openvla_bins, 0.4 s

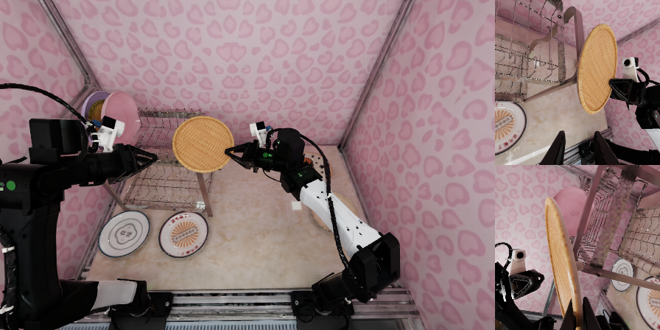R -54 -38 666, -95 -18 24, 15 38 91, 5. L -249 -12 565, 60 -14 79, 72 -35 -60, 30. Camera 890, -1 -64 -77

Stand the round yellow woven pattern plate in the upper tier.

128 126 126 131 127 128 0 128 128 128 128 128 128 81
